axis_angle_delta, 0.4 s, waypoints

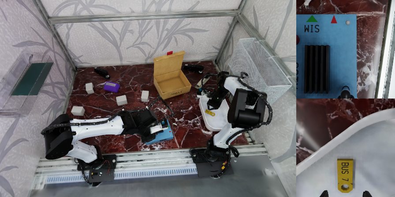R 269 -367 66, 2 6 -100, 80 -60 -2, 34. L 103 -3 90, 8 -47 -88, -99 -16 -1, 6. Camera -199 32 872, 57 -2 -82, -6 -100 -2

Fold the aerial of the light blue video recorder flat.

right position: 0.4 2.1 3.4; rotation: 0.48 -0.74 0.48 2.8; gripper: 3.3
left position: 1.0 -4.4 -1.0; rotation: -0.94 -0.28 0.18 2.3; gripper: 0.6
